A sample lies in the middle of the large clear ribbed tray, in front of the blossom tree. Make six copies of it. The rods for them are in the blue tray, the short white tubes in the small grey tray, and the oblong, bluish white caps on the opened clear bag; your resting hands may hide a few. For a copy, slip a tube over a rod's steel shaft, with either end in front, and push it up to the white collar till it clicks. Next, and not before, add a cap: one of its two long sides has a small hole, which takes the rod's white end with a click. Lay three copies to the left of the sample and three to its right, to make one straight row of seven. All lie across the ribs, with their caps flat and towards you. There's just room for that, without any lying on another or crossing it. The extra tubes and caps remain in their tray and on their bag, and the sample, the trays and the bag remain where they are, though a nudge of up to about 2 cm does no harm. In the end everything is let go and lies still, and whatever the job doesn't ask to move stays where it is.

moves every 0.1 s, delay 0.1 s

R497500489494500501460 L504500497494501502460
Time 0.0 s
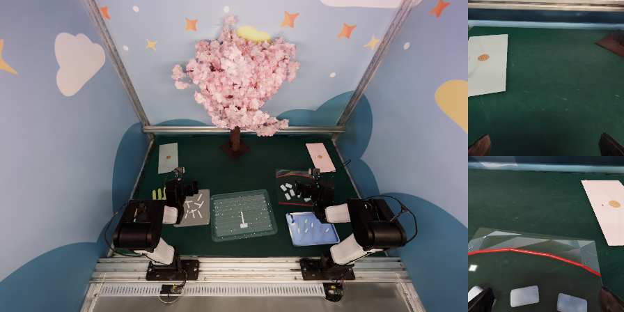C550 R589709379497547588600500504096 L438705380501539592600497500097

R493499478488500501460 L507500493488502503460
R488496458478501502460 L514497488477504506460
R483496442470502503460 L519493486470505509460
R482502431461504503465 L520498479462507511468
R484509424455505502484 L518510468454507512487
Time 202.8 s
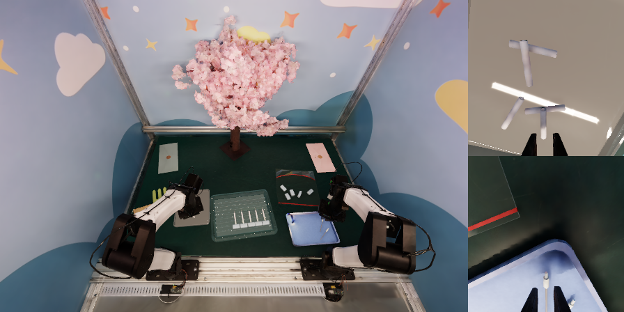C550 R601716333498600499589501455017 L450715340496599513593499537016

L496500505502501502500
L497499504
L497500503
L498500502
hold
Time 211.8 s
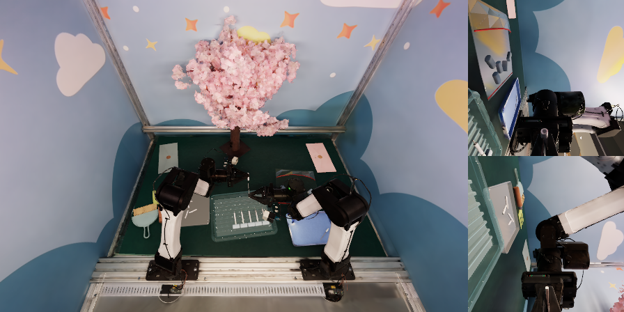C550 R513687348400501502499400504004 L514687373600500498500400502004

L500507489498503501500
L500506490498503501500
L500506491
L500506492
L500506493
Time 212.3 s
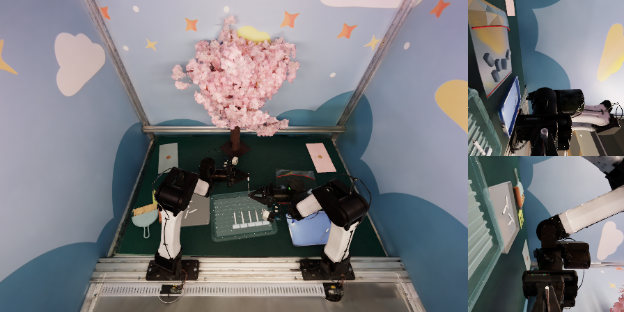C550 R513687348400501502499400504004 L514687372600500497500400501004

L500507493
L500506494
L501504496
L501502498
hold
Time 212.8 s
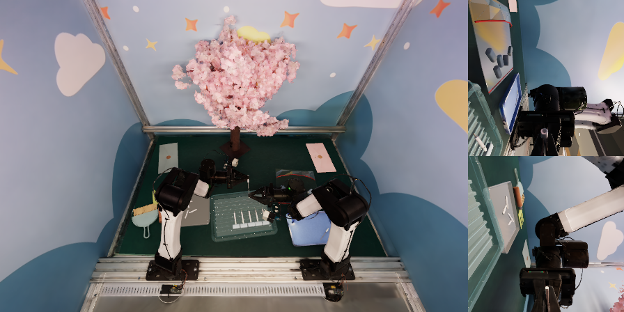C550 R513687348400501502499400504004 L514688370600501496501400503004

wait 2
L499501497500502500500
L499501494500504500500
L499501491501505500500
L499501492501505500500
L499500494500504500500
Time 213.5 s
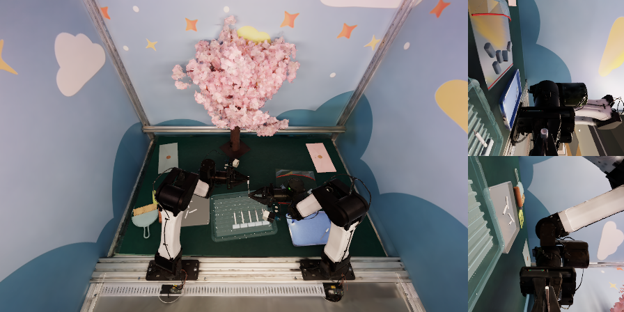C550 R513687348400502502499400504004 L514688369600501492501400503004

L500500497
L500500497
L500500498
hold
hold
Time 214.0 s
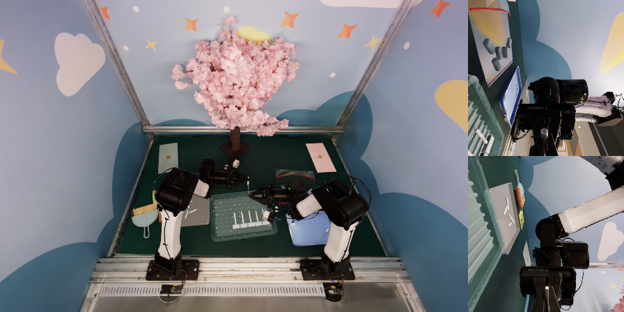C550 R513687347400502502498400504004 L514688368600501490501400503004

hold
hold
hold
hold
hold
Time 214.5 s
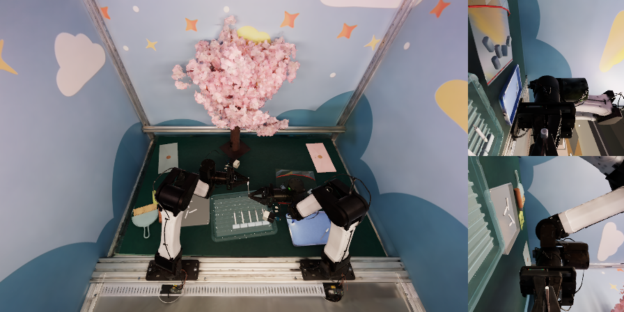C550 R513687347400502501498400504004 L513688367599501489501400503004

L500499496500494500500
L500499492500489500500
L500498484500489500500
L502497479501492499500
R500498501 L503496475502496499500
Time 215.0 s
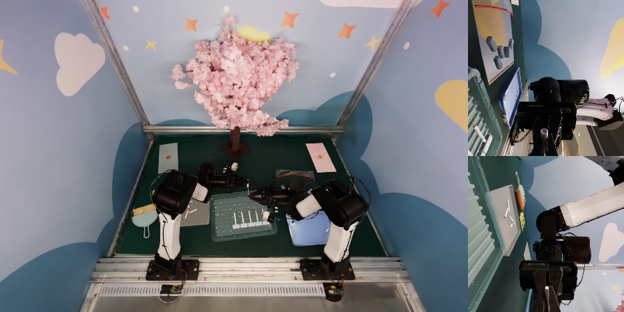C550 R513688347400502501498400505004 L513689364600501497501400504004

R501498502 L503496473
R501498501 L502496478
R500498500 L502497484
R500498500 L502497492502498499500
L502498494
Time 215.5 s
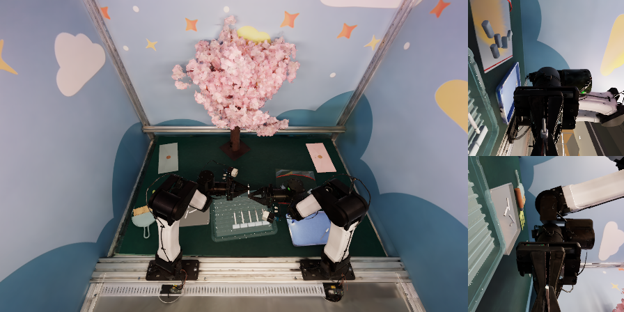C550 R513688347400502502498400505004 L513689356600501499501400504004

L502498494
L502498494
L502498494
L502498494
L502498494
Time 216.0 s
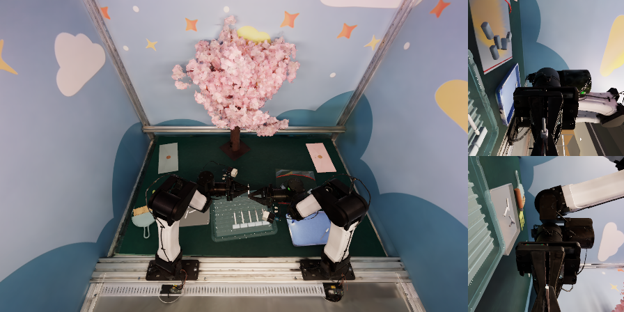C550 R513687347400502501498400504004 L513688356600501500501400503004

L502499495
L502499496
R500499502 L502499496
L502499497
L502499497
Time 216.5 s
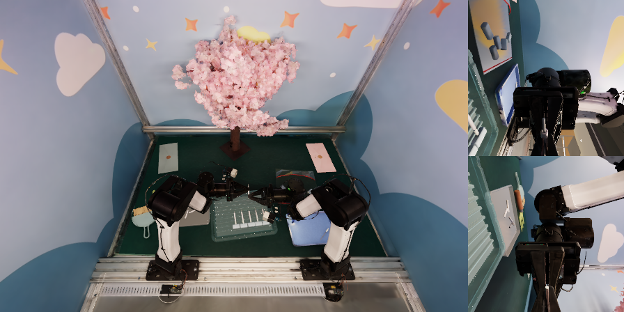C550 R513687346400502500498400504004 L513688355600501501501400503004

L502499497
L502499497
L502499497
L502499497
L501499497
L501499497
L501499497
L501500497
R503500501499500500540 L501500497
R506500501499500500540 L501500497
R518500497499499500528 L498500503
R529500492499497500506 L491500516500493500500
R533501488491499497500 L490501518500492500500
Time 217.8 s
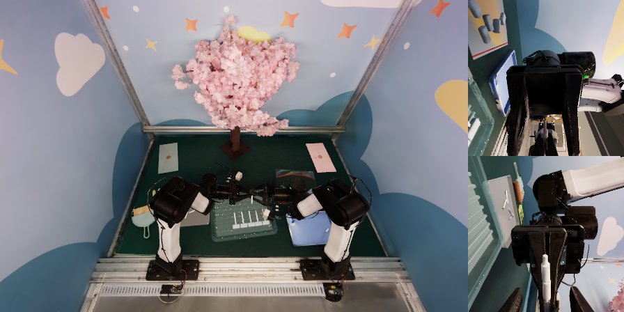C550 R516687350400502507499400504046 L516688350600500492501400502004

R532502485484500494500 L492501515500493500500
R536505486469505489500 L497501509499495500500
R543514491457510486500 L499501505499497500500
R550526495446516483500 L500501503
R551537496438520482500
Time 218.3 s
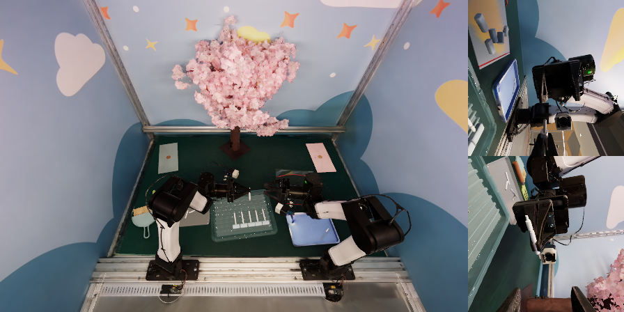C550 R532682354403512523493403523047 L514688353600500497500400502004

R551540498435524482500
R554537497434528482500
R556534495436532482500
R553533492439534483500
R550534489442536485500
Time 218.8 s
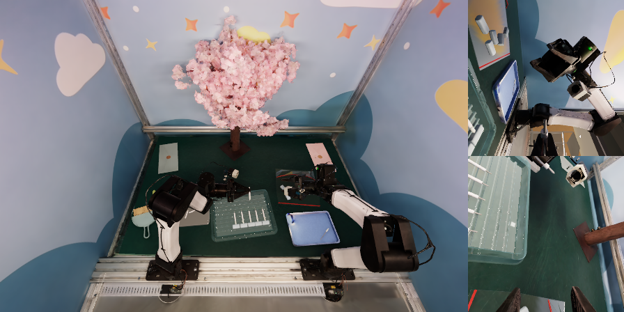C550 R552689362421548538494432573047 L514688354600500498500400503004

R549535491444538485500
R550534495448541484500
R551532498451543483500
R551530499456546481500
R552530500459547480500
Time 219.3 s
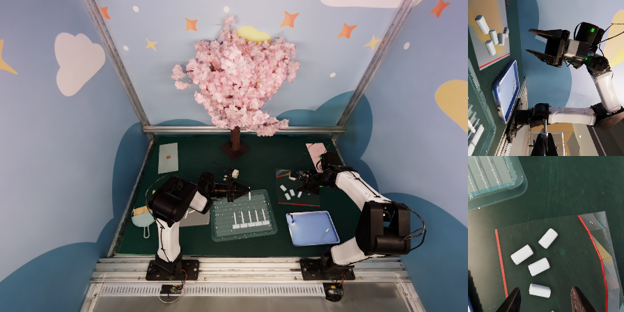C550 R575699368461587529532484593047 L514688354600500498500400503004

R548530498464544481500
R543529498469541482500
R531527493475534485500
R520524491480527489500
R508524488486518495500
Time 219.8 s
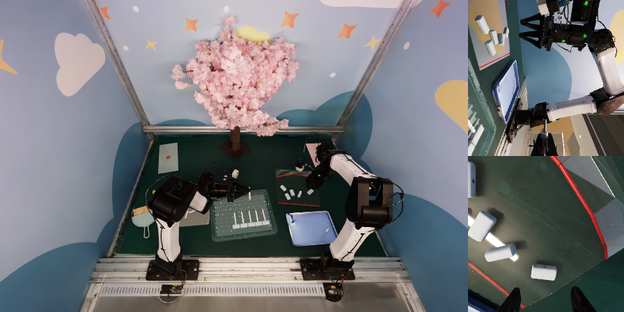C550 R593707373495599509570497572047 L514688354600500498500400503004

R499525489490510500500
R493522490493505503500
R490522491494502505500
R489519490495501505500
R488517490495501506500
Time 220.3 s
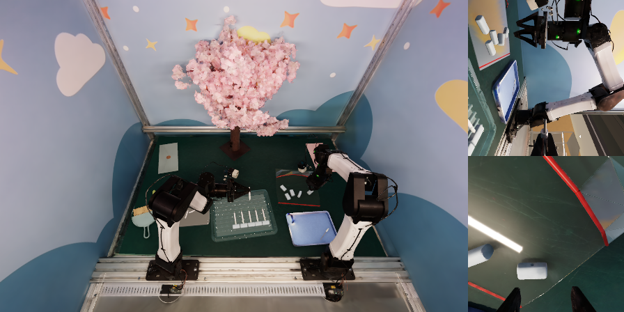C550 R598712372505600502579494561047 L514688354600500498500400503004

R487515490495500506500
R487513491495500506500
R487513490494500506500
R487513489494500506500
R489512490494500506500
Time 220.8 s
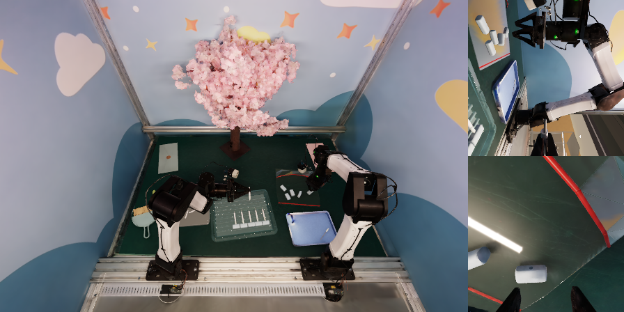C550 R598714372506600502580494560047 L514688354600500498500400503004

R490508492496500505500
R493503495498500504500
R495500497
R497499499
R499499499
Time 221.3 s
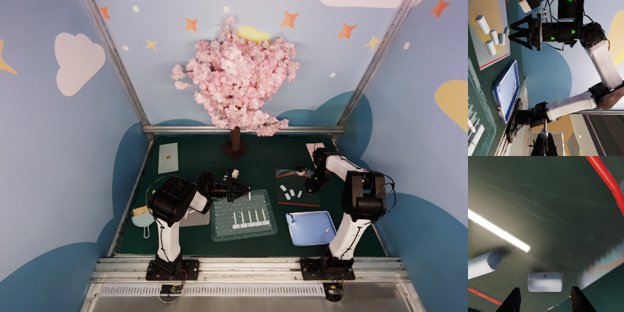C550 R596717370501600498580501559047 L514688354600500498500400503004

R500499500
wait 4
R502501500
R504504500500501500500
R504504500
R504506501
R502508503
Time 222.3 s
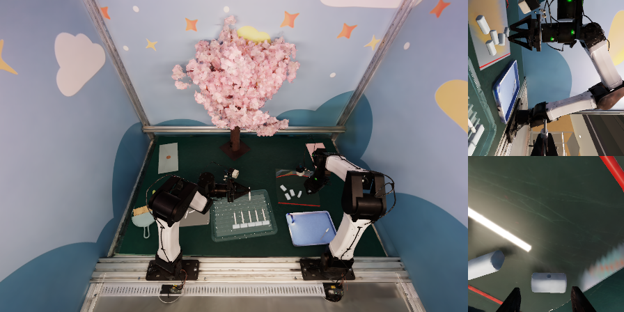C550 R595717369500600497580502559048 L514688354600500498500400503004

R502508503
R502509503
R502511502
R502510502
R502508503
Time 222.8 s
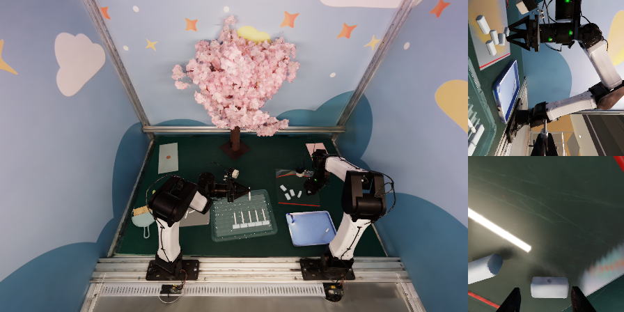C550 R595719369500600497580502559048 L514688354600500498500400503004

R503505504
R502504504
R502504503
R502504503
R502504502
